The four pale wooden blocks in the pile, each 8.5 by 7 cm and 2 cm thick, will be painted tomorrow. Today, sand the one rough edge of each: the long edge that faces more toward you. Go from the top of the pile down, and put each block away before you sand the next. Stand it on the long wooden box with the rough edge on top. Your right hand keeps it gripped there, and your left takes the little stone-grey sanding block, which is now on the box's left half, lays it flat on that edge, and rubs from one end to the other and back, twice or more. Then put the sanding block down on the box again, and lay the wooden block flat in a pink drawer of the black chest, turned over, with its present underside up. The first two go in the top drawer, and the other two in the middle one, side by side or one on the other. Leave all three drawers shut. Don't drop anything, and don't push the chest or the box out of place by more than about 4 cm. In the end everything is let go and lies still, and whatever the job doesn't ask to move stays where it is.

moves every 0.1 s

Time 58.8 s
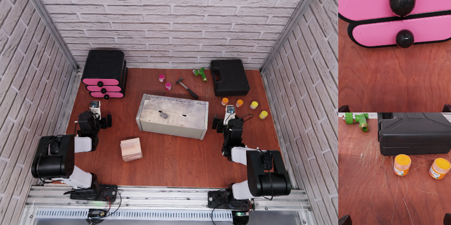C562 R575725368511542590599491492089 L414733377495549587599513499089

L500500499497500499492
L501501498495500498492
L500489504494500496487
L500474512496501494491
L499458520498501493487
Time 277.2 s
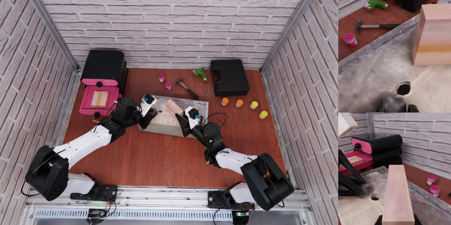C562 R513696356435505576576500565021 L487705363564553555565500424022

R500498501 L500500500499500500524
L500500500499500500524
L500500500499500500518
hold
hold
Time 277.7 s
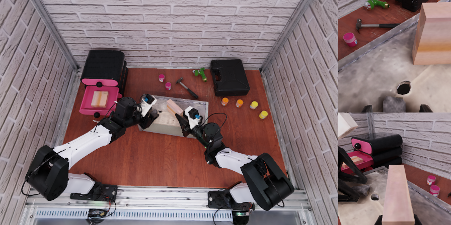C562 R513696356435505576576500565021 L487706363564554555565500424045

hold
R500499501500500500490 L499498498499501501500
R500499500498500499490 L498497496498501501500
R500491500497499499490 L497490491498504502500
R499483499496499500490 L497481487498506502500
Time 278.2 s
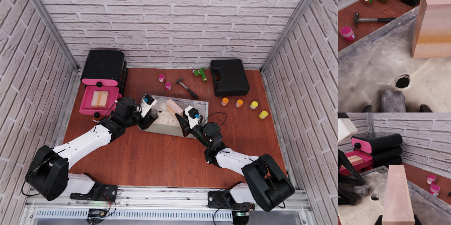C562 R513696356435507576576501565021 L486707361563557552564498424045

R497475497493496505490 L495472478498515504506
R493467494491493512490 L495464470498523505506
R490465490485489522490 L493457464498532505512
R486463486480484530490 L493457457496539507509
R483463481475481535490 L493459455495542508514
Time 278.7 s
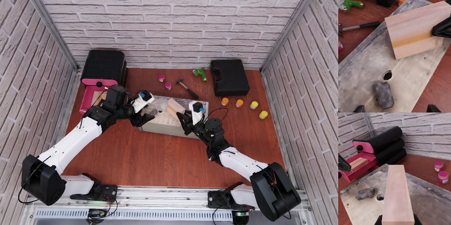C562 R515695356433514573573528562021 L483691355572561533541501409061

R480463478472478538490 L494462454495544508510
R479462474469476538490 L500475457493544509514
R480461472469475537490 L505483460492543510510
R483459474468476535490 L514489466492540509514
R485457475469477534490 L519491471493537508509
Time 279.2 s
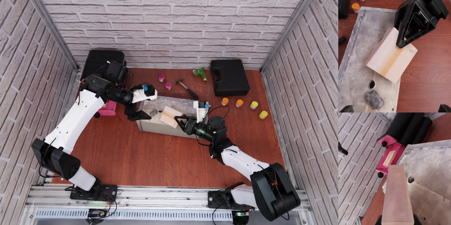C562 R512696350417516554543581541021 L486678350572570498495502400083

R489455477469478532490 L520493477495529505507
R491455477469478530490 L517493484497520503500
R493453479473480526490 L507496485497512501500
R494453480477481523490 L503496485497507500500
R495454486489485518490 L501498486496505500500
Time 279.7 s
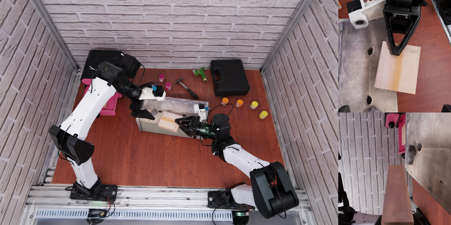C562 R511696345407514535512599494021 L491677349567572485476502403087

R496458490498488514490 L502498488496504500500
R496459494507491510490 L502497489497503499500
R496459496513492509490 L503498490497503499500
R496459497516493507490 L503499492497502499500
R496459498517494507490 L502499494
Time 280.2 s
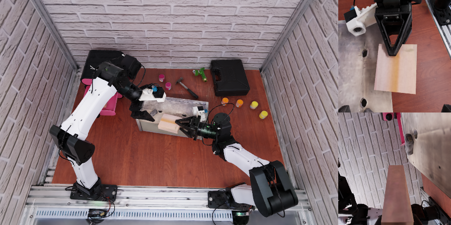C562 R511696344405512530507598481021 L491676347567572482474500403087

R496459498518494506490 L501499497
R497463498517495506490
R499472497514497505490
R500481497511499503490
R500487498508500502490
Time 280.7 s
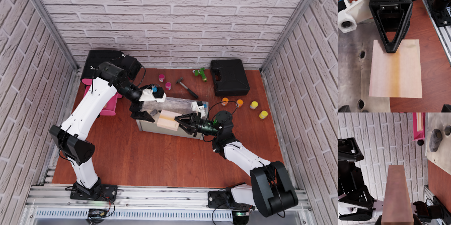C562 R510687344404505526503600493021 L491676346567571481474499404087

R500491499505501501490
R500496500503501501490
hold
R501501502
R501503502
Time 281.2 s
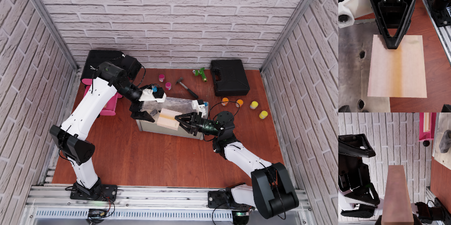C562 R510685343403502526501600498021 L491676346567571481474499404087

R500504501
R500504500
R500504501
R501504501
R500503501
R500503501
R500503501 L505501501
R500503501 L510502502502500499500
R500503500 L519505499
R500503500 L526509498501501499500
R500503500 L525514496
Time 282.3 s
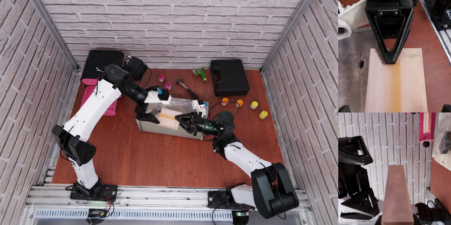C562 R510685343404502527501600498021 L498676344568570480471501404087

R500503500 L522517497500500500500
R500503500 L515519500
R500503500 L511517501
R500503500 L509513501
R500502500 L507511500501498501500
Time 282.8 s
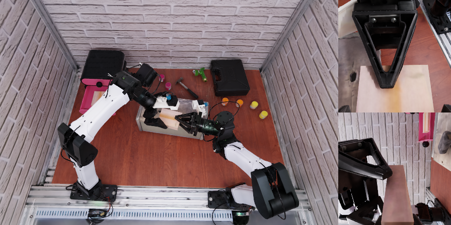C562 R510685343404502527501600497021 L504683341568570477469498405087

L504507500
L501505500502499502500
L498504500
L497503500
L497503501
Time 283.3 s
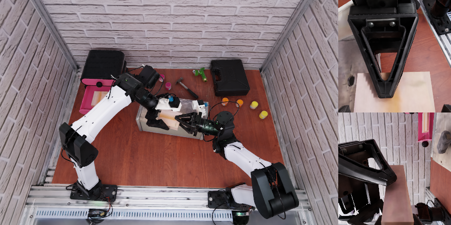C562 R510685343404502527502600497021 L506684341568570476469498405087

L496503501
L496503501
L497502501
L498499500
L498497500
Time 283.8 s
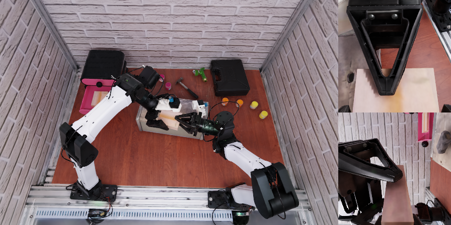C562 R510686343404502527502600497021 L505686341566571478470498405087

L499497499
L499497499
L500497499
hold
hold
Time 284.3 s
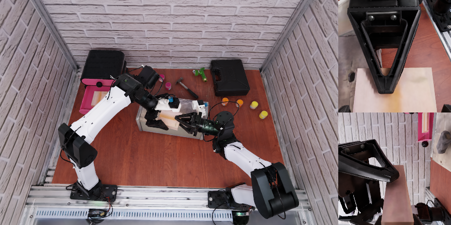C562 R510686343404502527502600497021 L505685341567571478470499405087

hold
L500500500500500499467
L500500500500500499467
L500500499499500500482
L500499499499500500483
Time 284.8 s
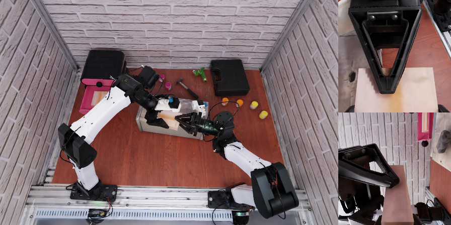C562 R510686343404503526502600497021 L505685341567571479470499405072

L500499499499500500483
R500500500500500500528
R500500500500500500528
R500500500500500500521
L501498501
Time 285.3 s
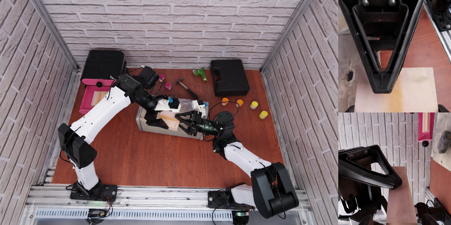C562 R510685343404502526502600498047 L505685341566572478470498405072

L502498501
L502498502
L502498502
R504501497500499500500 L498497502
R507501494499498500500 L494497502501501499490
R516501490499497500500 L483497508501499498490
R524501486499496500500 L474496512501496498490
R529501484499496500500 L459497522502486498490
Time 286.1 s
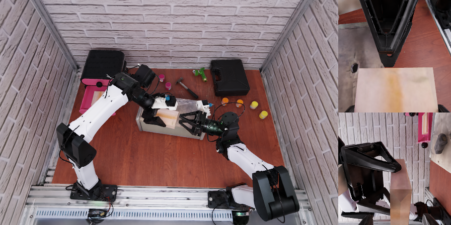C562 R516685343404502528501600498047 L500686344567572481474498403072

R529502484499496500500 L449498524502479498490
R522503487498497499500 L442499526502472497490
R516504490498498499500 L439499532503467498490
R508504491498498499500 L437503535503464499490
R503506492497498500500 L436507537502463500490
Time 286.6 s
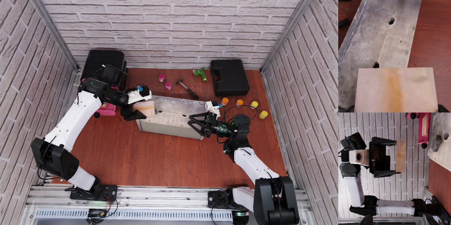C562 R524684341404501529501600500047 L476686355570571507513498401072

R501507493497498500500 L435508537502463500490
R500506494497498500500 L434508537502462500490
R500503495 L434507538503462500490
R500503496 L433507538503461501490
R500503496 L433507538504460501490
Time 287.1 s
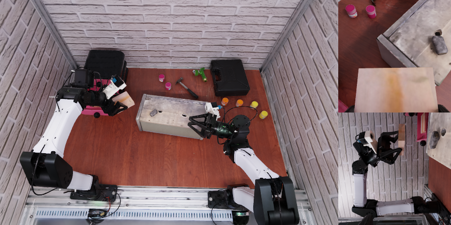C562 R524685340404501528501600498047 L453690367560572535554496416072

R500502497 L432507538505459502490
L436509535505459502490
L440509533506458502490
L444511530506458502490
L446511527506458502490
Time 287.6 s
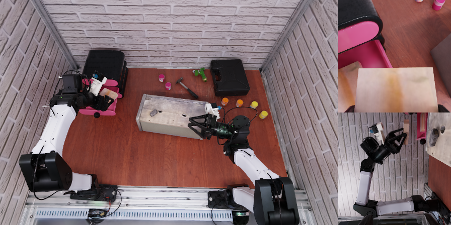C562 R524685340404502527501600497047 L431698377536574557587496452072

L449511525506460503490
L451510524506462503490
L461508519505471503490
L470508515504479503490
L478507511503487503490
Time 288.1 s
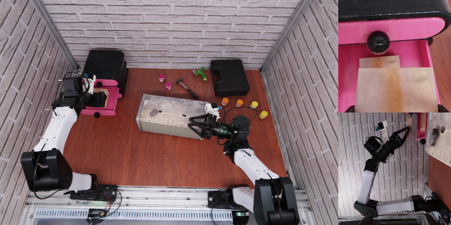C562 R524685340404502527501600497047 L418703383511574566599496487072

L483506509503491503490
L486504508503494503490
L487502507503495503490
L488503507503495504490
L488503507503495504490
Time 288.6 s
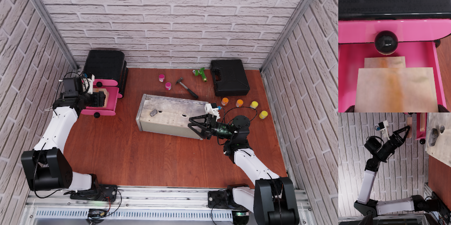C562 R524685340404502527501600497047 L417703384508574567600497491072

L490502506503496503490
L493500504502498502490
L496498503
L499498502
hold
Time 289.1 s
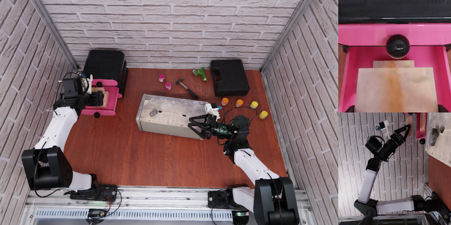C562 R524685340404502527501600497047 L414704385504572569600500494072

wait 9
L501502502501500500490
L501503504502500500490
L501511506
L501517508
L501523508
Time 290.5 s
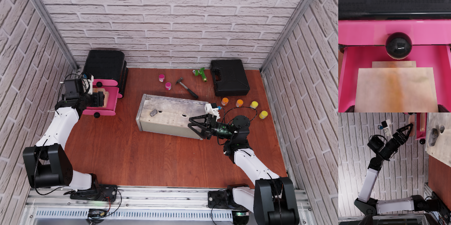C562 R524685340404502527501600497047 L414708386504573569600500494072

L501523509
L501517510
L501511512503500500490
L501507512
L501506512502500500490
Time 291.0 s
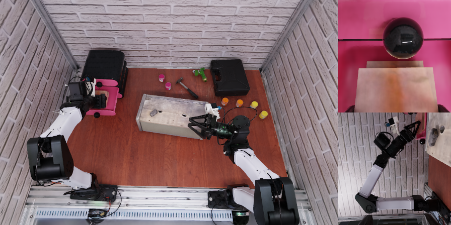C562 R524685340404502527501600497047 L414715388504573568600499494072

L502505509
L502503507
L502500505
L502500503
L502500502
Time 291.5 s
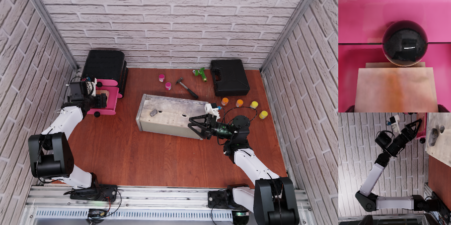C562 R524685340404502527501600497047 L414717390504573569600500494072

L502500502
L502500502
L502500502
L502500501
hold
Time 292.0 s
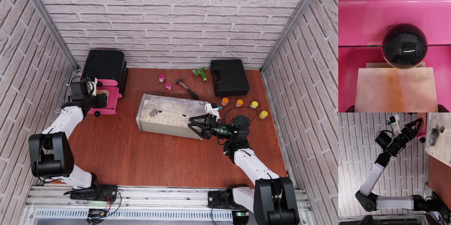C562 R524685340404502527501600497047 L414717391504572569600500494072

hold
hold
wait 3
L501500499499501499514
L501500499499501499510
L501500499499501499508
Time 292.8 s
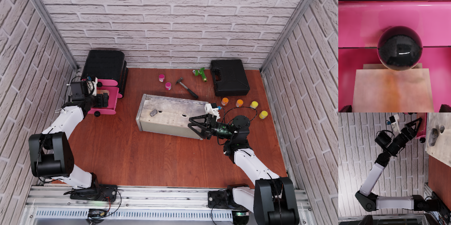C562 R524685340404502527501600497047 L415716391505572569600499493083

L499501499
L498502498
L497503498
L497502496
L498501494496499501500
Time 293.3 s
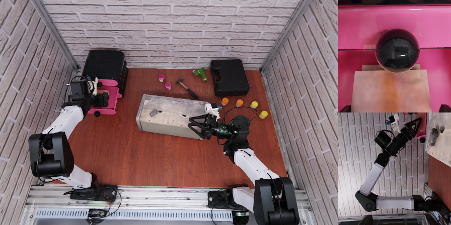C562 R524685340404502527501600497047 L415716391506572569600499493082

L499494494496500501500
L499486494496500501500
L499475494498500501500
L501467493499502500500
L503462487505508499500
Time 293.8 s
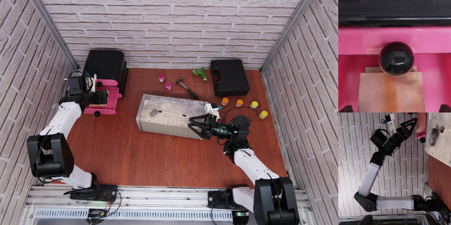C562 R524685340404502527501600497047 L416710391507574567600498492082

L505459483510515499500
L501467468516526497495
L497480456520534497495
L491495445522537496480
L491497444525539496482
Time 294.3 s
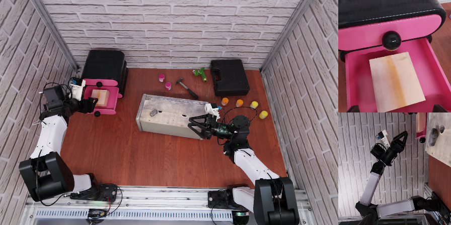C562 R524685340404502527501600497047 L409702377529560575594495467065

L491500455525534497473
L491504463523529498482
L498518477516520500473
L501532486509512500482
L506538492504507499474
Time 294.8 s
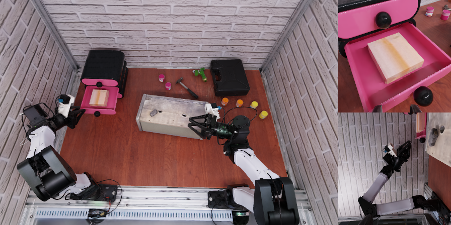C562 R524685340404502527501600497047 L402708367547545576585500447022

L504534496503504499483
L503524502503502500482
L502517505503500499491
L503510511503500499500
L503507514503499498500
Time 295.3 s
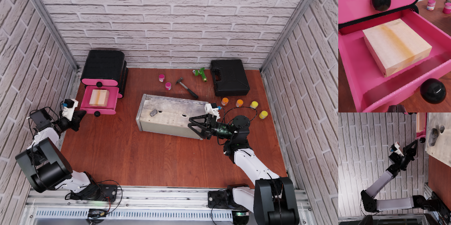C562 R524685340404502527501600497047 L402716369548543576584501446000

L504508517502499498500
L502508519502498498500
L501507524502496498500
L500505530502495499500
L499501537503495499500
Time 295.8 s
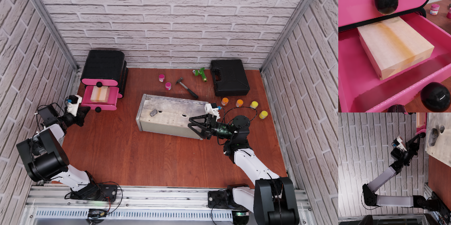C562 R524685340404502527501600497047 L404720378549540577585498447000

L497497543504495499500
L496495546504494500500
L497496546504494500500
L497496542504495500500
L498497539504495500500
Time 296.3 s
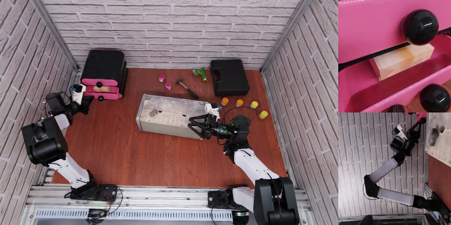C562 R524685340404502527501600497047 L406720395548537579586497449000

L497497531503496500500
L498497526502496500500
L498497521502497500500
L498497518502497500500
L498499514502497500500
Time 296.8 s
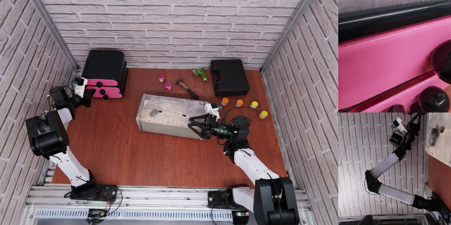C562 R524685340404502527501600497047 L406719404547535581587497451000

L498499510
L498499507
L498499505
L498499505
L498499505
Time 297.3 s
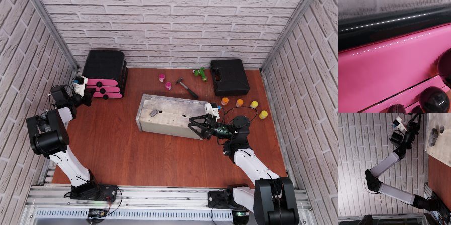C562 R524685340404502527501600497047 L406719405547535581587496452000

L498499504
L498499504
L498499503
L498499502
L499499501
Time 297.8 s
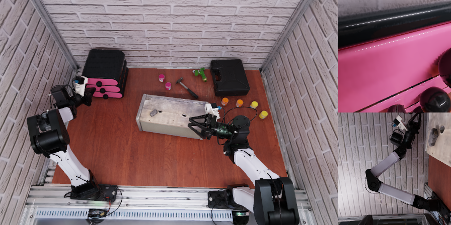C562 R524685340404502527501600497047 L406720406545534582588498453000

hold
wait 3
L499498495500501500500
L498497490500502500500
L493493479
L491490468499504500500
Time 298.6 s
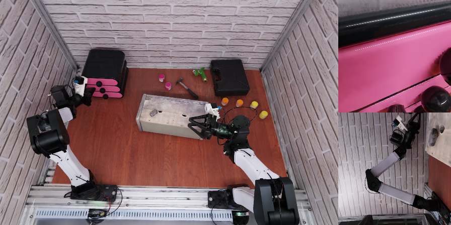C562 R524685340404502527501600497047 L405719406545534583588499453000

L487486456498504499500
L488483450498505498500
L492486450497505497540
L495490451497505496540
L499494460497504496540
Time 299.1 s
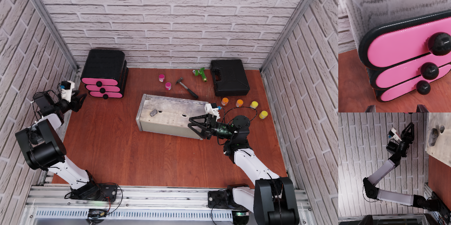C562 R524685340404502527501600497047 L394711392542534584589503455042

L501497468497504496540
L506500478497504496540
L509502482497504496523
L511502485497504496506
L510502485498504496500
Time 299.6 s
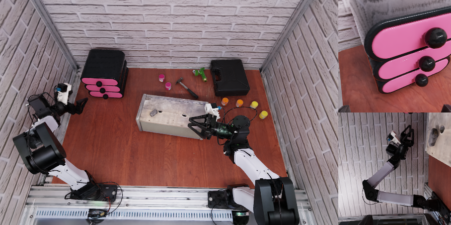C562 R524685340404502527501600497047 L393710389542534584589503455087

L510501486498504496500
L510501486498504495500
L508501488498503496500
L505501492498502497500
L503502496
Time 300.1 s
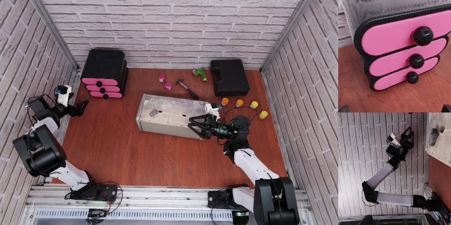C562 R524685340404502527501600497047 L395710386545534582588499452087

L501502499
L500501500
hold
hold
hold
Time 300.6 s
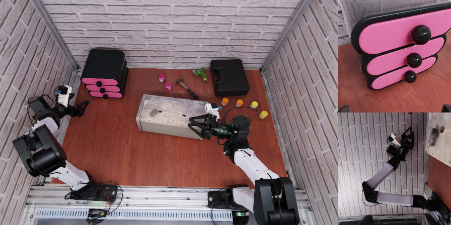C562 R524685340404502527501600497047 L395710385546534582588498452087

hold
hold
hold
hold
hold
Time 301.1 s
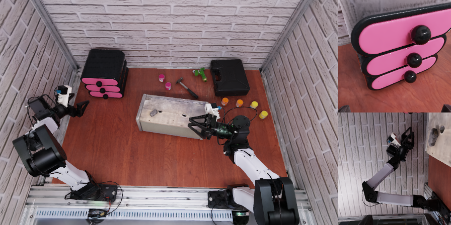C562 R524685340404502527501600497047 L395710385546534582588498452087

hold
hold
hold
hold
